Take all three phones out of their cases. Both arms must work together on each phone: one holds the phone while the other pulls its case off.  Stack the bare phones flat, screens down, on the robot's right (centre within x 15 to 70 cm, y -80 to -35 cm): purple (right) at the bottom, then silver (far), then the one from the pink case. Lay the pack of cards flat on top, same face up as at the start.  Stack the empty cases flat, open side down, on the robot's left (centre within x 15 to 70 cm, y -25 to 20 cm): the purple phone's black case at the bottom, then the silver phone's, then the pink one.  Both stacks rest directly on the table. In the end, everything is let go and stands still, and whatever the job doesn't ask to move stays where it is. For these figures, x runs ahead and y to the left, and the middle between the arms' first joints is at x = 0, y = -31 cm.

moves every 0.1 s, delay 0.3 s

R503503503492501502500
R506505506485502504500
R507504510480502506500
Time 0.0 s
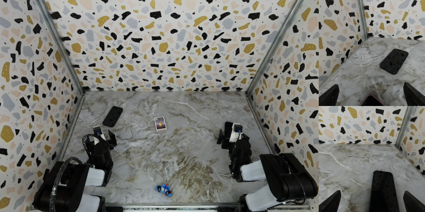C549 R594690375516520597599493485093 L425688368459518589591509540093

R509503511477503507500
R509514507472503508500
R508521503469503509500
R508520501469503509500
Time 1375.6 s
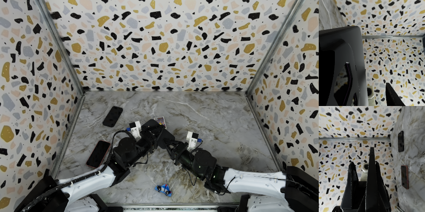C549 R507659343430502571502600498008 L505657355570501571500400501039

R500497500 L499504500
R500497500 L499504500
R500497500 L499504500
R500497500 L500504500
R500497500 L500504499
R500497500 L500504499
R500497499 L500504500
R500497500 L499503500
R500497500 L500503500
R500497500 L500502499
R500497500
R500497500
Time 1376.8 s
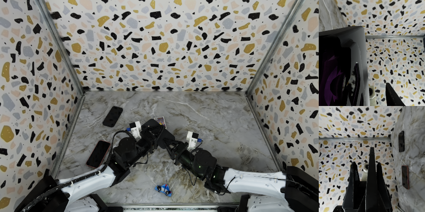C549 R507659344430502572501600499008 L505657355570501571500400502039

R500498500
hold
hold
hold
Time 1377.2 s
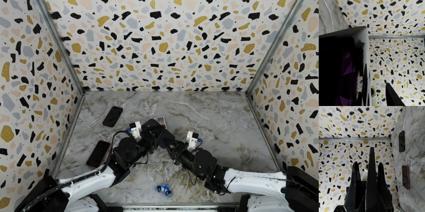C549 R507658343430502572501600499008 L505658355570502571501400502039

hold
L497500497
L494500494
L491500491
L490497490
L487497486
L483498482
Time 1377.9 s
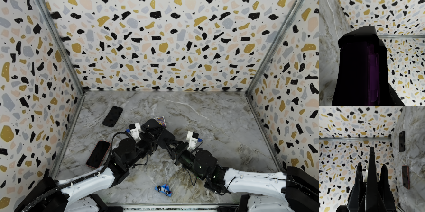C549 R507658343430501572501600499008 L504659354570503571501400503039

L479499479
L479499480
L482502483
L489505490498501502500
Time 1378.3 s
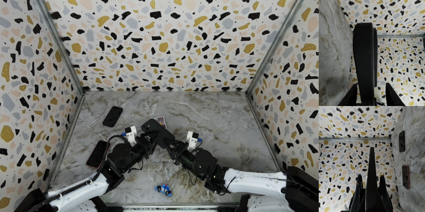C549 R507658343430501572501600499008 L499658348570501571500400501039

L492507492497501503500
L493508493497501502500
L492506492
L492504493
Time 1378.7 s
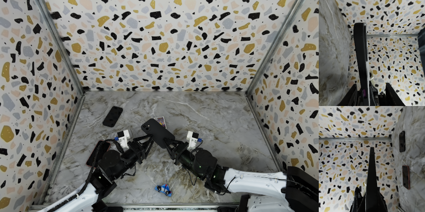C549 R507658343430501572501600499008 L494657343570499571499400500039

L493503494
L494503494
L494503494
L495503495
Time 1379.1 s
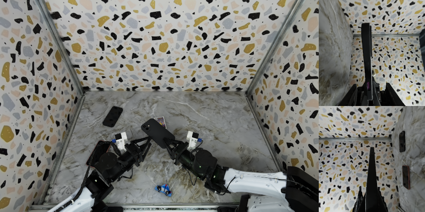C549 R507658343430501572501600499008 L491658341570500571500400501039

L496503497
L498502499
L499502500
L500502500
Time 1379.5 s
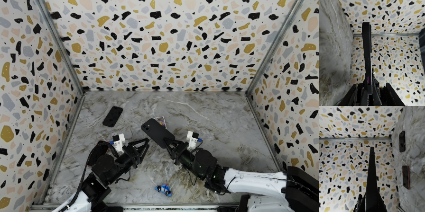C549 R507658343430501572501600499008 L489657339571500571500400500039

hold
hold
hold
hold
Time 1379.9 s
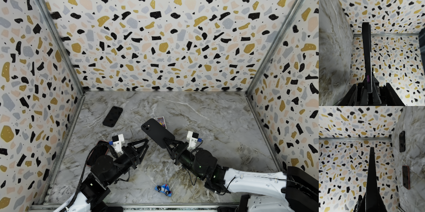C549 R507658343430501572501600499008 L489657338571501571500400501039

L499499497507503503540
L498498494514506506540
L498496491521508509533
L500489488526511509514
L502485486529512509507
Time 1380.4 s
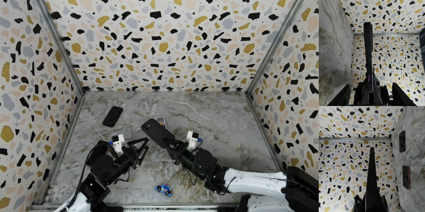C549 R507658343430501572501600499008 L488659338571501570502400500069

L502483485531513509500
L502483484532514509500
L502483483532514510500
L503484482532514510500
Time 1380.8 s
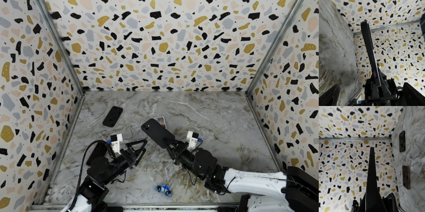C549 R507658343430501572501600499008 L487660337576497565511402483091

L504486481532515510500
L503488481532515511500
L502489481532514511500
L502488480532514511500
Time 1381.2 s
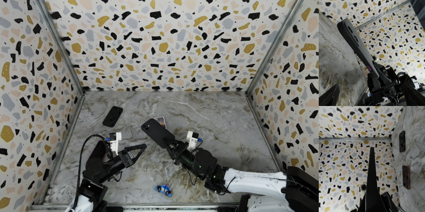C549 R507658343430501572501600499008 L486658334583489554516411458091

L502489480532514511500
L501491481532514511500
L501492482531513511500
L500491482532513510500
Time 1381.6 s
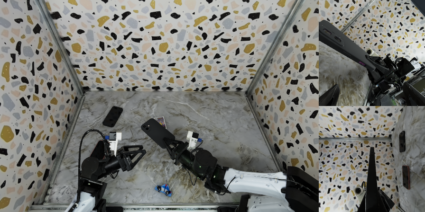C549 R507658343430501572501600499008 L485657331590486541518426436091

L500489482532513510500
L499489484533512510500
L499488485533512510500
L499487486533512510500
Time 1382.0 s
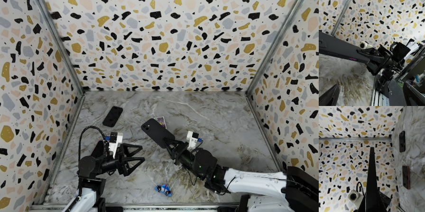C549 R507658343430501572501600499008 L485657327596488526515445418091

L499488488532512511500
L499490492524509508500
L499494493521508508500
L498498493520508508500
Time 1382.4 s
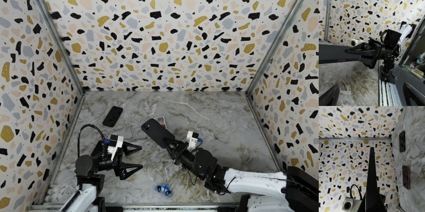C549 R507658343430501572501600499008 L484656322599492512509470405091

L498497495515506506500
L499498499509504504500
L501499500503502503500
L501499502
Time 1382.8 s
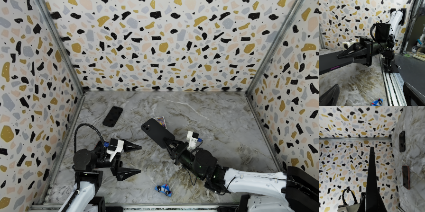C549 R507658343430501572501600499008 L484655319600498502502493400091

L501497503
L501497503
L501497503
hold
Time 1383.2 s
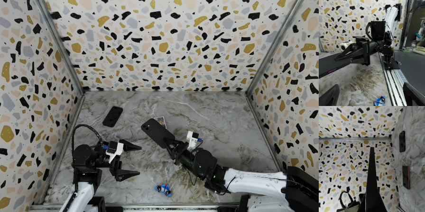C549 R507658343430501572501600499008 L483655318600499499499499400091

hold
hold
hold
L500497500
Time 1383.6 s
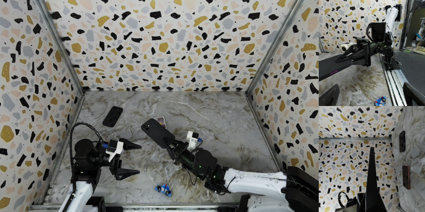C549 R507658343430501572501600499008 L483654319600499499499499400091

L500497499
L500497499
R504499491500492500493 L500500499500500500500
R509498483500484500493 L500502499
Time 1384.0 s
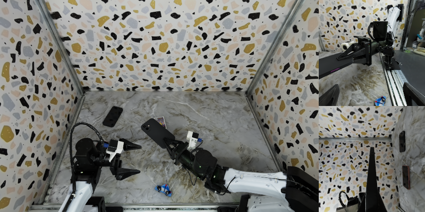C549 R507658343430501572501600499008 L483654320600499501501498400091

R514499475500477500493 L500502499
R515508468499473497493
R511519464498469494493
R508525461496467492493
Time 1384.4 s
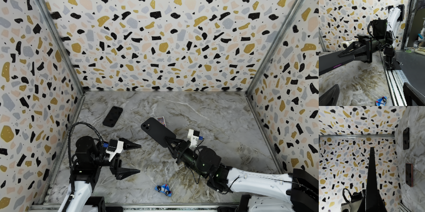C549 R509653342425497567497600501008 L483654320600500501501499400091

R508527460496466492493
R509525458496466492493
R505524465495474493493 L500502499
R505523467495476494493 L500503499
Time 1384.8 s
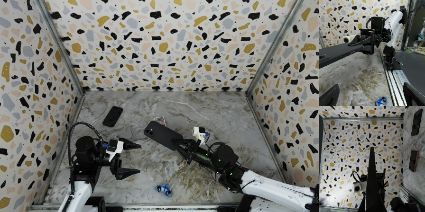C549 R514650336412493547494600504008 L483653319600500501501499400091

R505524470495478494493 L500502500
R508524474494480494493
R506523479494484494493
R503522480494485494493
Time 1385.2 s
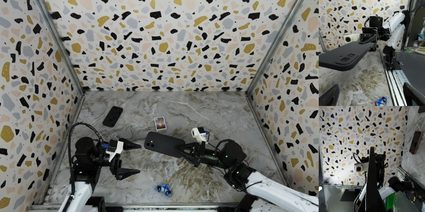C549 R516649328403494523495600504008 L483654319600499501501499400091

R501522481493487494493
R500522485493489495493
R497521491493493495493
R494520495493496495493
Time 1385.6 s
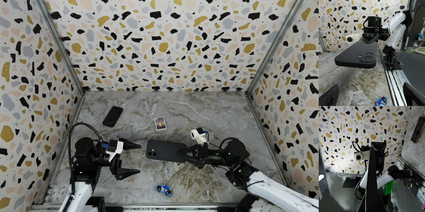C549 R518649323401495509495600504008 L483654319600499501501500400091

R491519498493499495493
R492517499494499496493
R494515500495500497493
R496513503495501497493
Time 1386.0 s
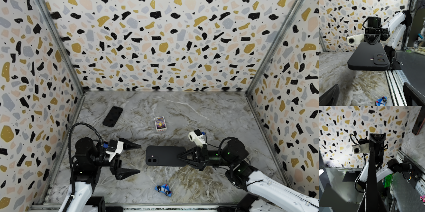C549 R518651320400497501497600503008 L483654319600499501501499400091

R497511502496502497493
R497511502496502497493
R497511502496501497493
R498511502496501497493
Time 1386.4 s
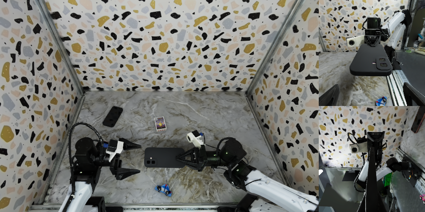C549 R516652320400497500497600502008 L483654319600499501501499400091

R499510502496501497493
R500508501497501498493
R500507499497500498493
R500506499
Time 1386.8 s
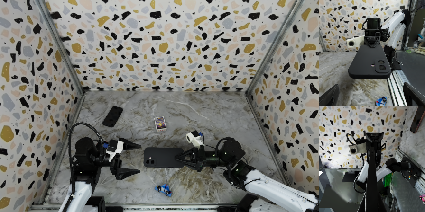C549 R516653320400498501498600501008 L483654319600499501501499400091

R500505499
R500504499
R500503499
R500503499
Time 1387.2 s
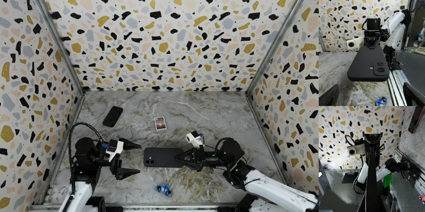C549 R516653321400499502499600499008 L483654319600499501501499400091

R500503499
R501502499
hold
hold
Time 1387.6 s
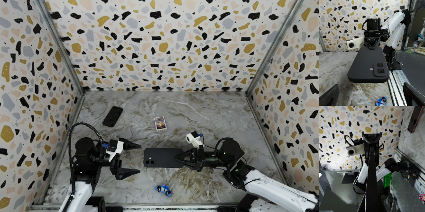C549 R516654321400500502500600498008 L483654319600499501501499400091

hold
L500505502
L500509504
L505508504
L510504502
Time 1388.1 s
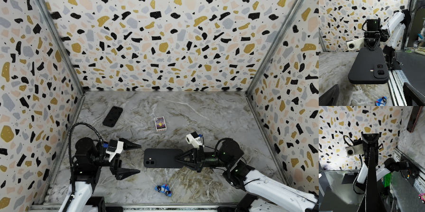C549 R516655321400500502500600498008 L483654319600499501501499400091

L514500501504500500500
L513498504503498500500
L511497506503496500500
L506497507502496500500
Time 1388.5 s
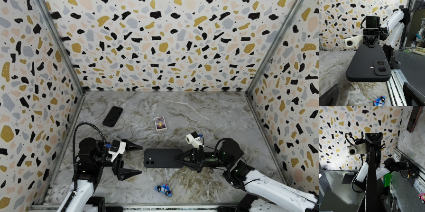C549 R516655321400500502500600497008 L485657319600500498498497400091

L506497506502496500500
L507497506502496500500
L509497505502497500500
L508496506502497499500
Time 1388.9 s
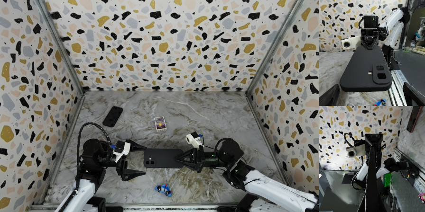C549 R516655321400500502500600497008 L489657319600500497497498400091

L505496507502496499500
L502496506502496499500
L501496504502496500500
L500497503502497500500
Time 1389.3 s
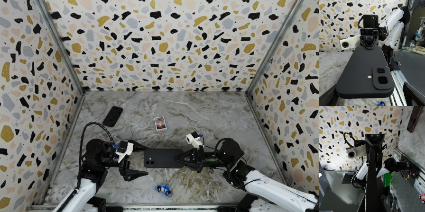C549 R516654321400500502500600498008 L491657319600500497497497400091

L500497503
L500498504
L500498503
L500498502
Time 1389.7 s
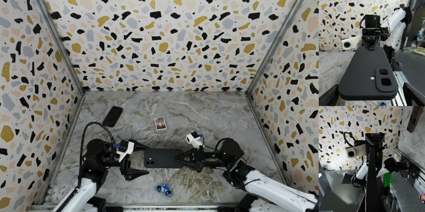C549 R516654321400500502500600498008 L492657320600500499499497400091

L500497501
L500497500
L500497500
L500496500
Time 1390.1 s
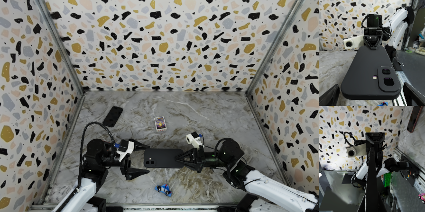C549 R516654321400500502500600498008 L492658321600500500500496400091

L500497500
L500497500
L501495500
L502494500
L503494500
L503495500
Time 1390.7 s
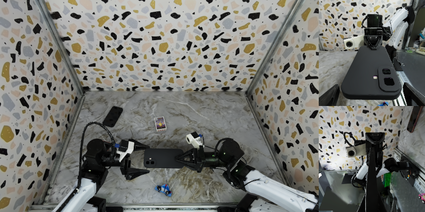C549 R516654321400500502500600498008 L492657321600500501501497400091

L502497501
L501498501
hold
hold
